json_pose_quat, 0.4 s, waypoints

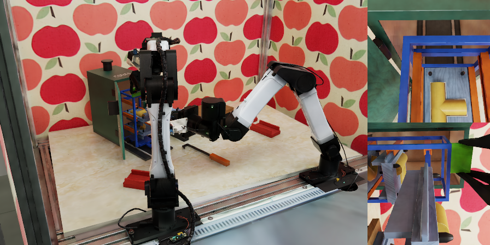R 306 136 188, 95 32 0, 0 1 100, 14. L 450 215 249, 67 23 -71, 33 -94 0, 46. Camera -699 577 632, 83 -40 -40, -43 -90 0
{"right": {"position": [0.306, 0.136, 0.188], "rotation": [0.416, 0.410, 0.577, 0.572], "gripper": 0.014}, "left": {"position": [0.450, 0.215, 0.249], "rotation": [0.065, -0.911, -0.155, -0.376], "gripper": 0.046}}

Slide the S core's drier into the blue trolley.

{"right": {"position": [0.318, 0.141, 0.189], "rotation": [0.414, 0.408, 0.578, 0.573], "gripper": 0.000}, "left": {"position": [0.446, 0.214, 0.249], "rotation": [0.061, -0.913, -0.154, -0.373], "gripper": 0.030}}
